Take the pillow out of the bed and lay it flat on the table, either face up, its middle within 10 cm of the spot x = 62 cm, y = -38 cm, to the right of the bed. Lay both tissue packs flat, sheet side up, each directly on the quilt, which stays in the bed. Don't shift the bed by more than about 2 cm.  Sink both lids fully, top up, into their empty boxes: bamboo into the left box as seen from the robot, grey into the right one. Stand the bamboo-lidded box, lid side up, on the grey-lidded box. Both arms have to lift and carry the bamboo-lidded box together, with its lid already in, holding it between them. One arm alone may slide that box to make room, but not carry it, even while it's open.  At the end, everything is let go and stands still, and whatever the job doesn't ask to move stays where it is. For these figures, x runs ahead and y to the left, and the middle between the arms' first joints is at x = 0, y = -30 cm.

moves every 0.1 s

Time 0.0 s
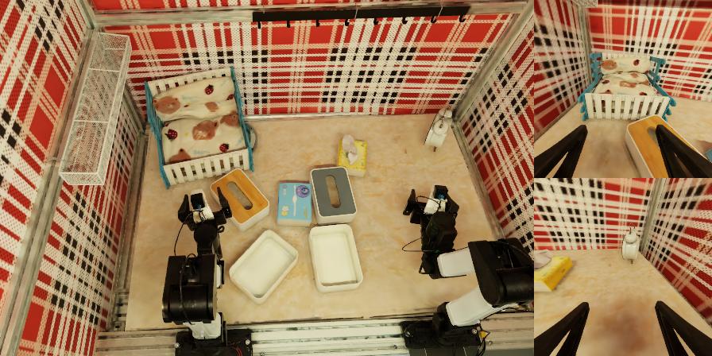C559 R623753387523520595597490478086 L455742382478503598597493522087

R474501515490495504485 L511507518484500490479
R449503530480489507485 L521515535468500480479
R426502537472486510475 L531518541455497474468
R420509531464486510483 L535535531444493472478
R419527514455488508474 L536562510430487474467
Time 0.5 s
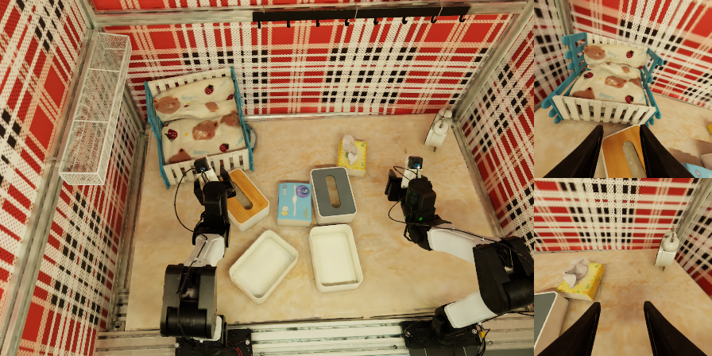C559 R599745403505537593600498496052 L464737398484532593594477524040

R419539502450489505482 L539571495423483477477
R420545486446491501472 L540569477419476483465
R421543475445492498481 L539561460417471490476
R424536462445495494471 L527548453433475496493
R427531452445497491480 L513537450448480500500
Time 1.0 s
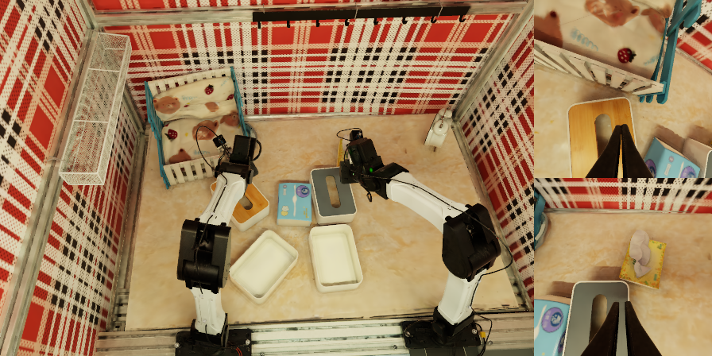C559 R560750408490579561599504512003 L479752404485585551584485551000

R460528452457499490494 L501526450463486503500
R492526455469501490500 L491516456477491505500
R518522462479503491500 L491507472487494504500
R519513479487504494500 L492502486493496504500
R512507489493503497500 L494500492496497503500
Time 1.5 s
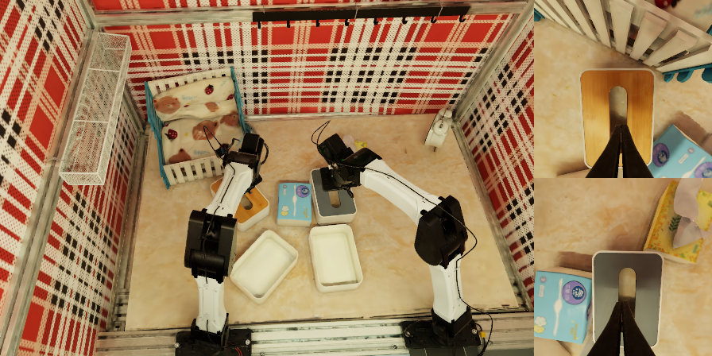C559 R551756398495593536599500513000 L480757393480594527579499561000

R508505493495502498500 L495499494497498503500
R505504496497502498500 L496500497498499503500
R503503498 L497500498
hold
R499501502
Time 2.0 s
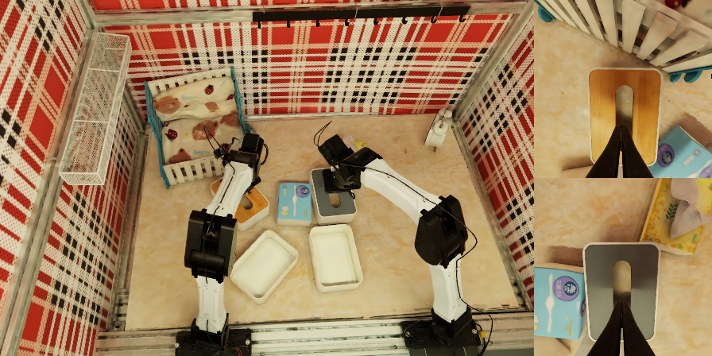C559 R553757396497595532599499511000 L478756392477594525578502562000

R499500503
R499499503
hold
hold
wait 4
R500508500 L503508501
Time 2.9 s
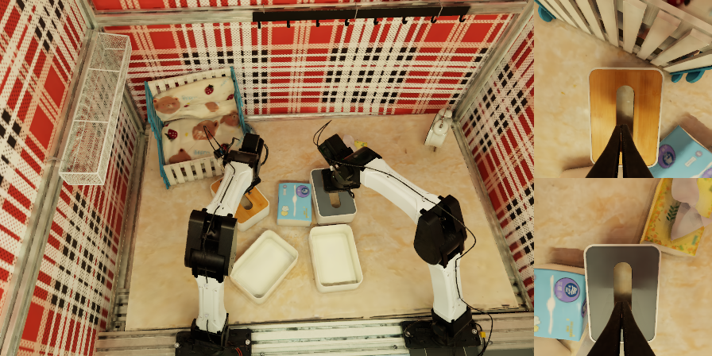C559 R553757396497594533599499511000 L478757392477594525578503562000

R500517500 L505516502
R501526500 L505525501
R501532498 L503534498
R501527499 L500530497
R500520500 L500522499
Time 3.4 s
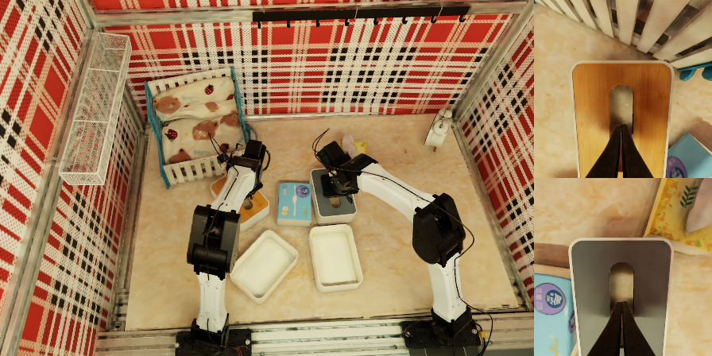C559 R553765396498595532599498511000 L479765392477594524579503561000

R499511501 L500511500
R500507500 L500507500
R500506499 L499507497
R501507498 L499507496
R502506497499500500528 L499507495498500500528
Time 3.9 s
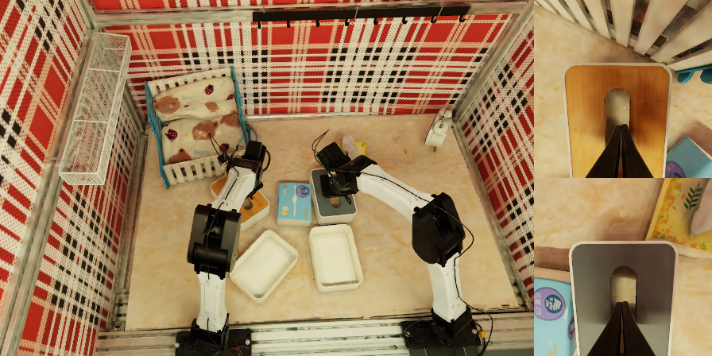C559 R552765397497594534599499511004 L480766393478594526579502561004

R502506497499500499528 L498506495498500500528
R502505497499500499519 L499505495499500500518
R502504497499500500509 L499504496499500500508
R502485497499500500509 L499485496499500500508
R502467497499500500509 L499465496498500500508
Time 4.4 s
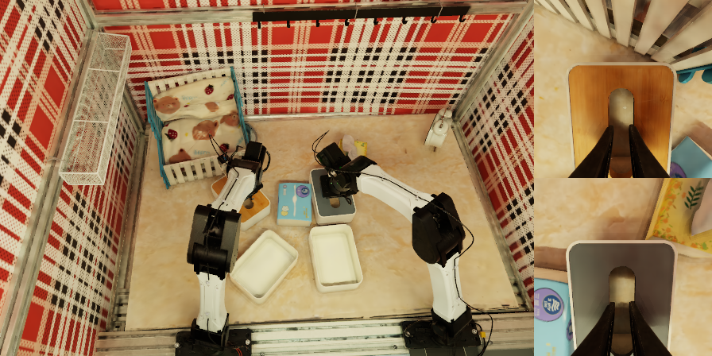C559 R553765396497594533599499511018 L479765393477594526579502561018

R501449497499500500509 L499446497498500500508
R500433500500500501509 L500430500500500499508
R499429499501500501509 L500427497502501499508
R503435493500500500509 L497432488500502499508
R508460470497500498509 L492453466495518499508
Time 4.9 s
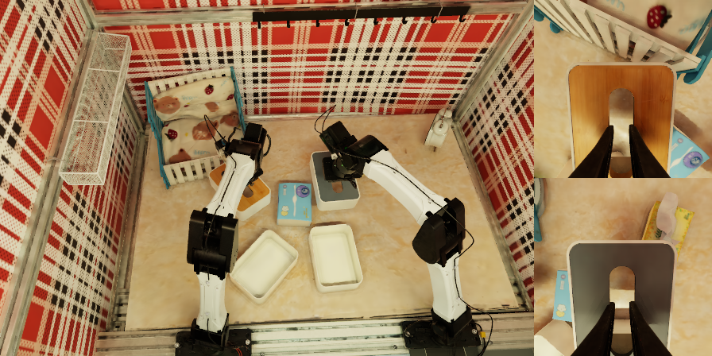C559 R551743398495593536599501511018 L480748393477594524580504560018

R510481450496500497509 L488467451492533498508
R515494433496500497509 L487478438492545496508
R510485427501500501509 L485485437494551494508
R508476433506500505509 L491490440498555493508
R508475440509501507509 L497492444502558492508
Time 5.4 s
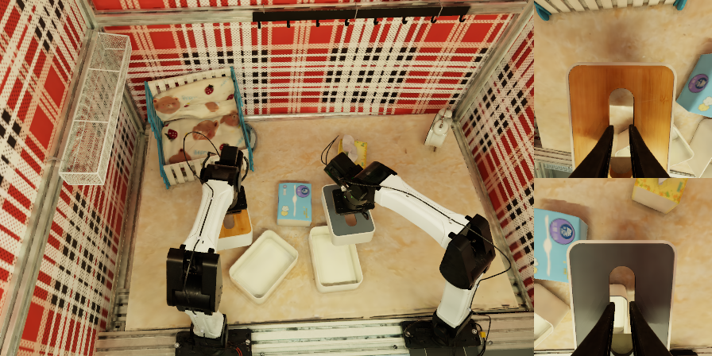C559 R559747370502597526599494513018 L473746366492598516599506514018

R512481443508502507509 L502493447507559492508
R515488443507502506509 L504493449511559491508
R518490442506502505509 L506493450515559491508
R520491443506502505509 L508493451517560491508
R522491444507502505509 L510491471515545493508
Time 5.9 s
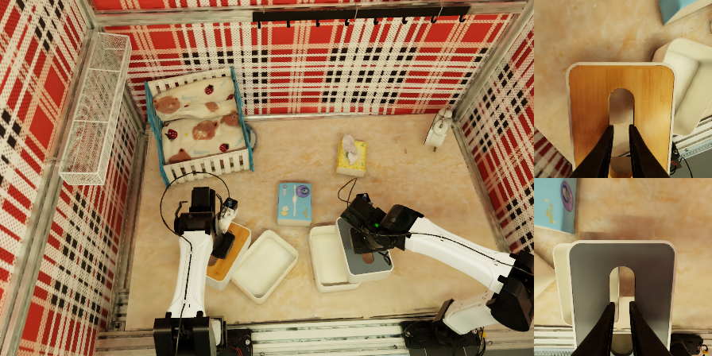C559 R568748344500596529599496513018 L470749342512597521588500452018

R526493444506503504509 L512489489512530494508
R518492464505503503509 L512489502509518495508
R511491484504504503509 L510490504507510495508
R504491499503504502509 L508490504506506495508
R503492501503502501509 L507489505506504495508
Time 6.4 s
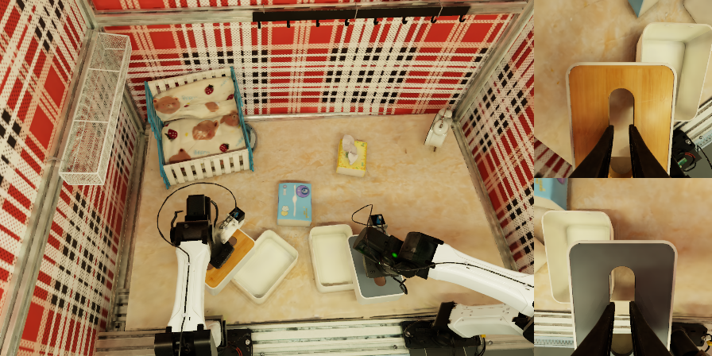C559 R572748332498595531599498512018 L471749340518596522577500436018

R502492501503501501509 L506490505505502496508
R502492501503501501509 L503491504504501497508
R501492501503501502509 L502493504503500498508
R500493500502500502509 L500494504502500499508
R499494500501499501509 L500495503502499500508
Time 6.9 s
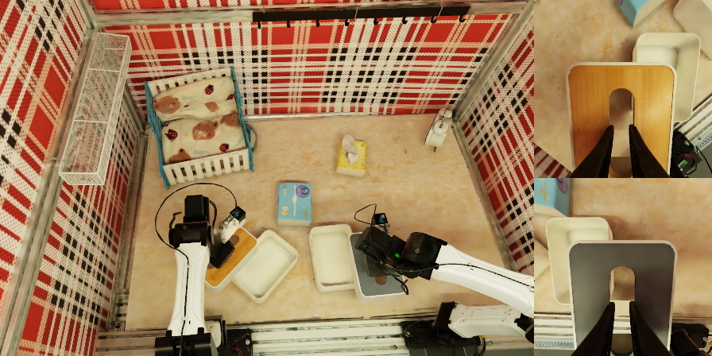C559 R573747333497594534599499510018 L473747340522594525576500435018

R499497500500499500509 L499496502501499501508
R499498500500499500509 L499499501500499501508
R498498500500499501509 L499500500500499501508
R497498501500499501509 L499501500499499501508
R498498500500499501509 L499501499499500501508
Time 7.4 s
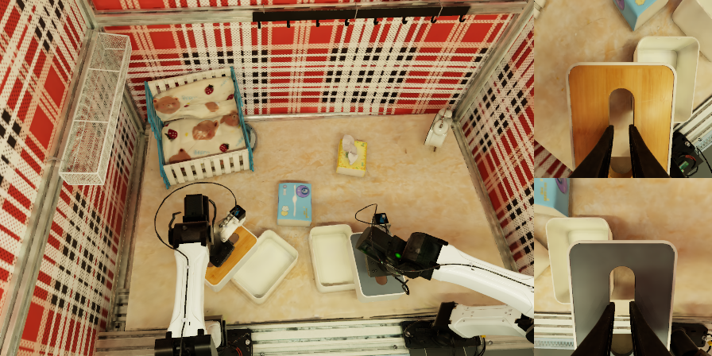C559 R573746333497594534599499510018 L473746341522594527576501435018

R498499500500499500509 L499501499499499501508
R499500500500499500509 L499501499499500501508
R499500500500499500509 L499501499499500501508
R500500500500500500509 L499501500500500501508
R500501500500500500509 L499501500500500500508
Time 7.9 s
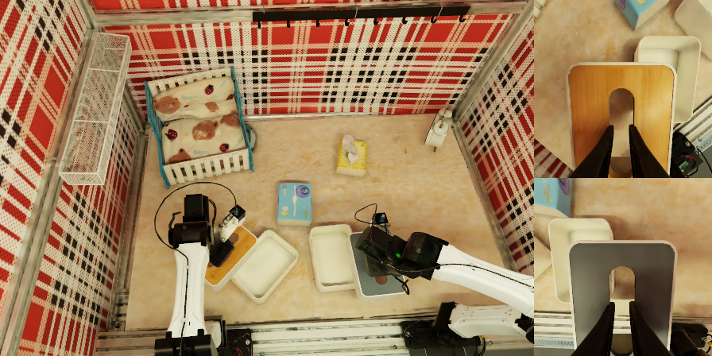C559 R573746333497594534599499511018 L472746341521594527576501435018

R500500500500500500509 L499501499500500500508
R500501500500500500509 L500501500500500500508
R489497506501500506509 L516497498498501494508
R478493513503499512509 L530493497496501488508
R472490516504499515509 L537491497495501485508
R465488520505499518509 L544489497494501482508
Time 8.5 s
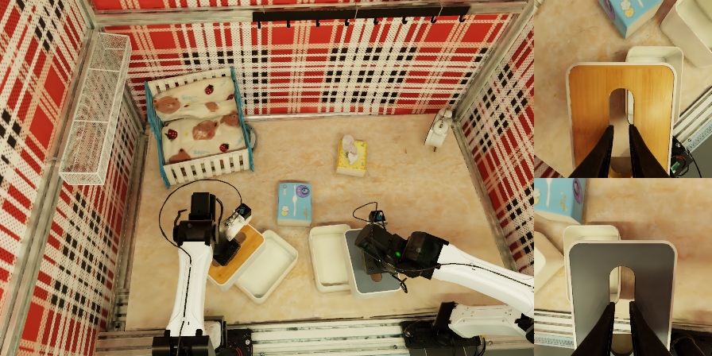C559 R569745335490593536599506512018 L479744341528593525575495434018

R461486522505499520509 L547489495492500480508
R462487522504500520509 L545489495492500480508
R460487523505499521509 L546488495492499479508
R458487524505499522509 L548487495492499478508
R460487523505499521509 L546487497493500479508
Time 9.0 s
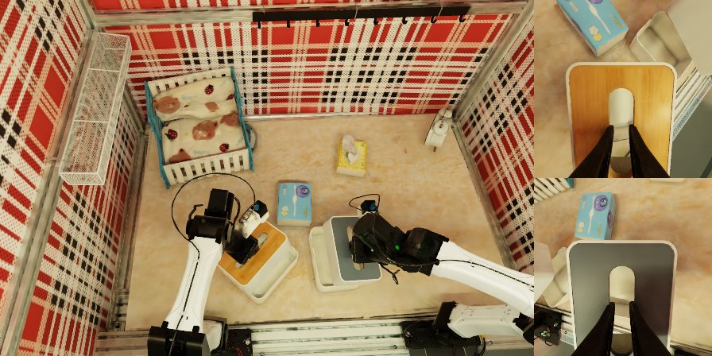C559 R557740342471586542596526514018 L495741339546587516571475434018

R470495517503499516509 L533494500496500484508
R480503511502499511509 L520500502498499489508
R487510506501499507509 L511506502499499493508
R492516504500499504509 L509513499498500494508
R494517503499499503509 L507515497498501495508
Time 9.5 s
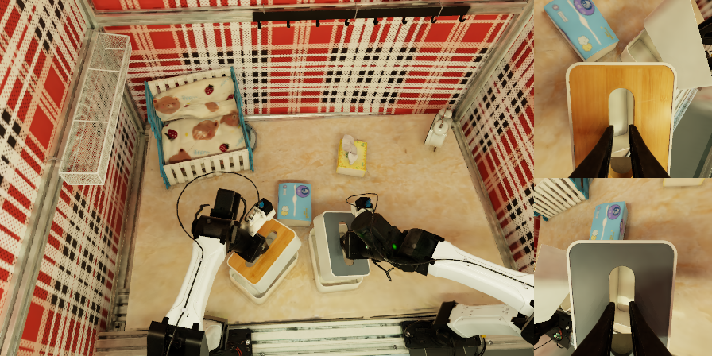C559 R553741344464582544593533515018 L499742340553583516570468436018

R494516503499499504509 L506515497498502496508
R494516503500500504509 L506513497499502496508
R495516503500500503509 L505514497499502496508
R496511499500500503509 L502512494499502496508
R496507495499500504509 L499508492499502496508
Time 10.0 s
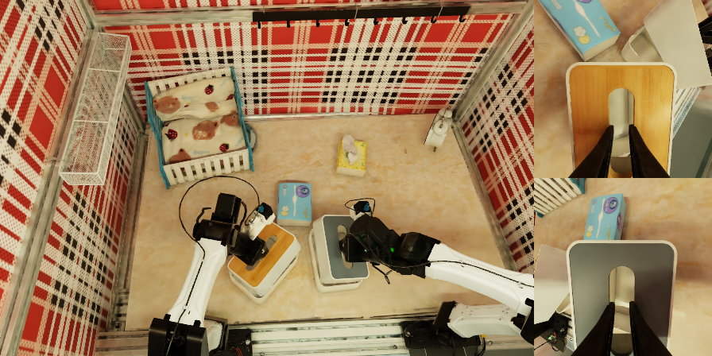C559 R553746344464583543593533515018 L499746339553584515570467437018

R497505492499500504509 L497504490499502496508
R498503490499501504509 L495502489499502496508
R497502494497501504509 L498503490497502498508
R498503499495501503509 L502506492494503500508
R499507502492501502509 L504508494493503501508
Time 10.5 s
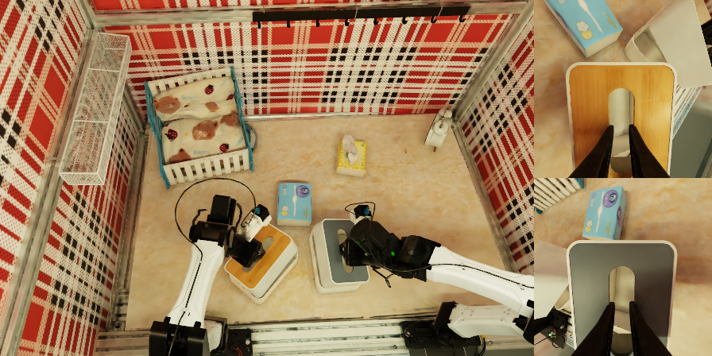C559 R553747341463583541593534515018 L497747338552584514570467437018

R498508502490501502509 L504509497491502503508
R498509504489501502509 L504508499492502504508
R497507504489500502509 L503507500492501505508
R498505502492499501509 L499505501495500505508
R500504500494499500509 L496504502497500505508
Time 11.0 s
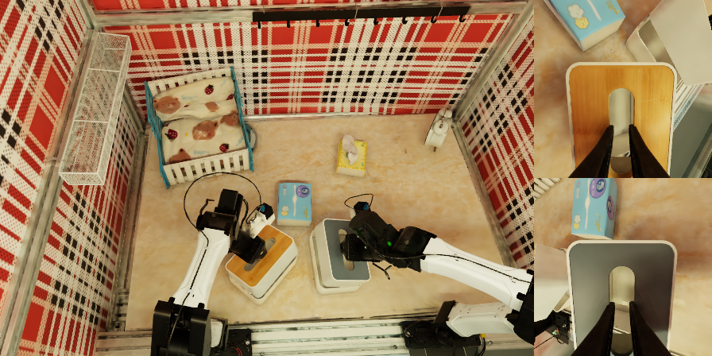C559 R554749343465588533594533510018 L498749339548587507571466439018

R502503499496499499509 L494503502499500504508
R504503500497499498509 L494503503500500504508
R502504501497499496509 L496504501501500506508
R499505501497499494509 L498505500502501507508
R498506502497500492509 L499506499503501508508
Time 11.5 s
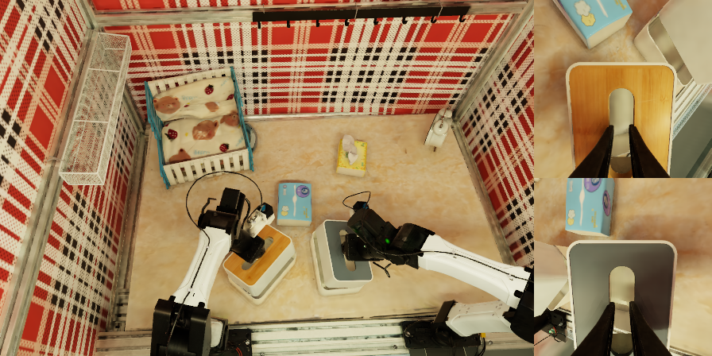C559 R555750343470590530595529510018 L497750340542590508573472438018

R498507502498500491509 L500505499504500508508
R498506501499500490509 L499505499505499509508
R499507501500500490509 L499506499506499509508
R499506501500501490509 L498507499506499509508
R500507501499501490509 L498508499505499509508
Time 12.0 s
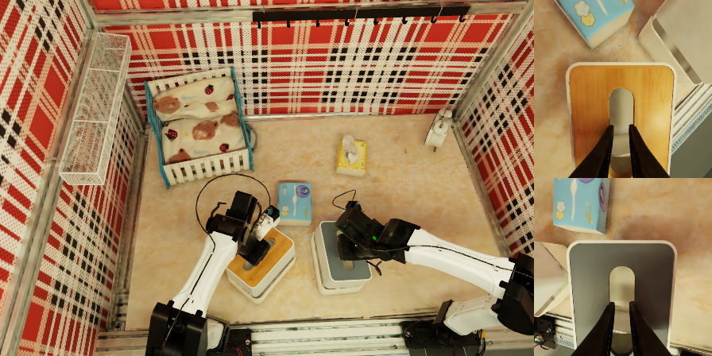C559 R554751343480593529598518511018 L498751340533593513574483435018

R500507501499502490509 L497508499505499509508
R500507501499502490509 L497509499506499509508
R502506503499502492509 L497508502504498507508
R503505505499502495509 L497506504503498505508
R504504506499502497509 L497505507502498503508
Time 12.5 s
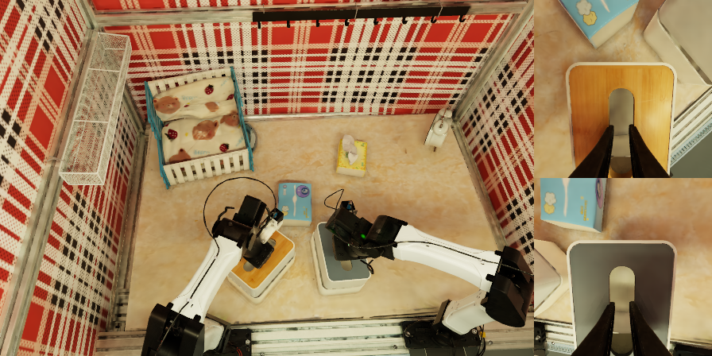C559 R553752343488595528599509512018 L498752340526595518575491435018

R504504508500502498509 L499505507501499502508
R502504507501502497509 L500505506502499502508
R502505507502502496509 L500504506504500502508
R502505506503502496509 L500503505506500502508
R502505506504502495509 L500503504506500501508
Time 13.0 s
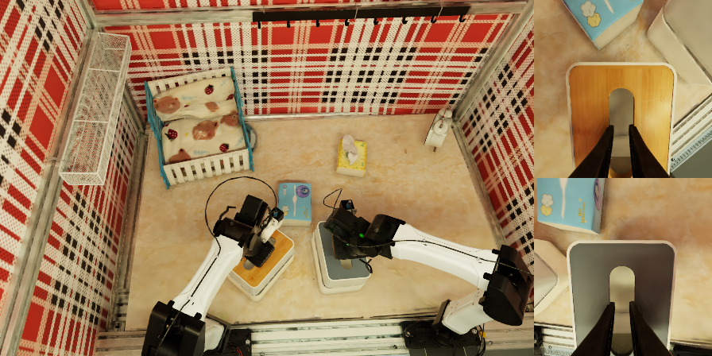C559 R553752344490595530599507511018 L498753341524595520576494435018

R502504505504502495509 L500504503507500501508
R501505504504502495509 L500503503507500501508
R501504504503502496509 L500503503506500501508
R502503504503502498509 L500502503504499501508
R502503504502502498509 L500503503503499500508
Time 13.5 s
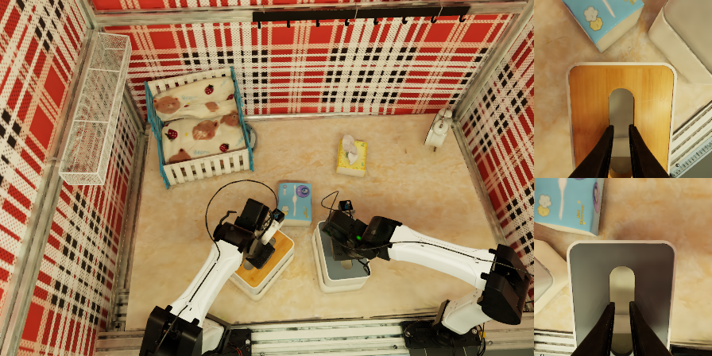C559 R553752345493594533599503512018 L498753341523594524576498435018

R501503504501502499509 L500503502503500500508
R501503503501502499509 L500503502503500500508
R500503502501502499509 L500502502502500500508
R500502501500501500509 L500501501501500500508
R499501501500500500509 L500500501501500500508
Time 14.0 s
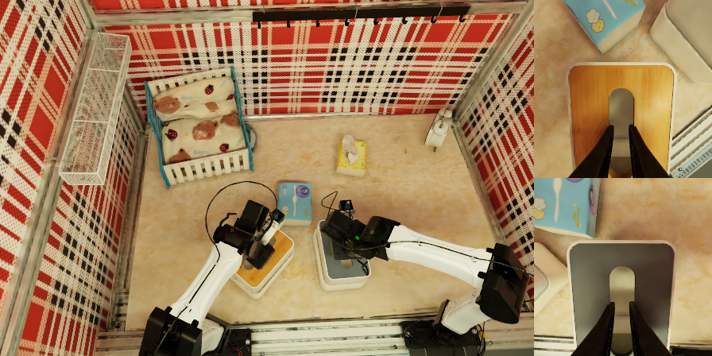C559 R554753345495594534599501510018 L498753342523594526576499435018

R499500500500500501509 L500500500500500500508
R499500500500500501509 L500500500500500500508
R499500500500500500509 L500500500500500500508
R499503500500500500509 L500503499500500501508
R499506499500500499509 L501506499501500501508
R499509499500500498509 L501509498501500502508
R499511499500500497509 L501509498501500502508
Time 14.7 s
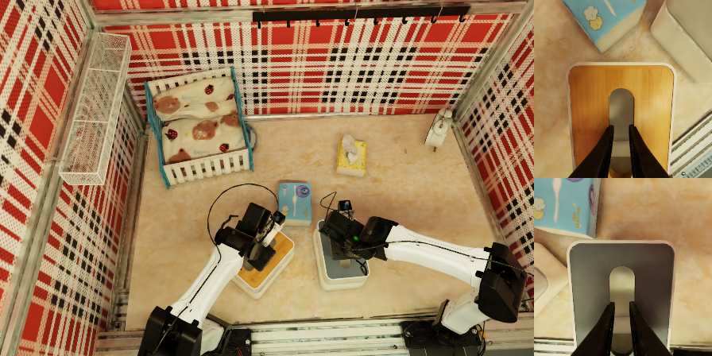C559 R553754346496594534599500510018 L498755341522594527576501435018

R499514498500500498509 L501510497501500501508
R499516497500500499509 L502512496501499500508
R499517497500500499509 L503513495500499500508
R498518496499499499509 L504513495500499500508
R498519496499499499509 L506512493499493500508
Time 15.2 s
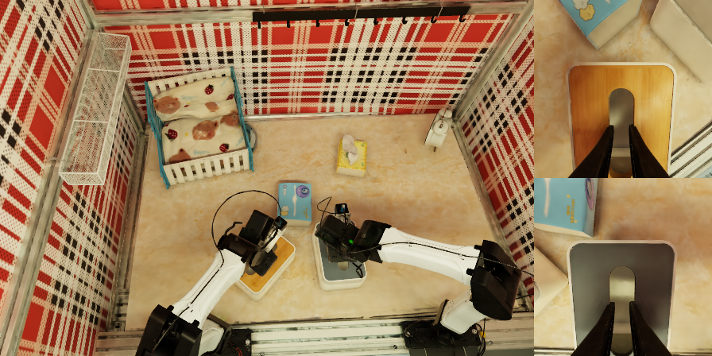C559 R552759346497594535599499510018 L499760340521594529576503435018

R498520495499500500509 L506512492499486500508
R498521495499500500509 L504509494499480499508
R498521495499500500509 L500506498500476499508
R498516496499499500509 L496505501500474499508
R499511496499499500509 L495504502500473500508
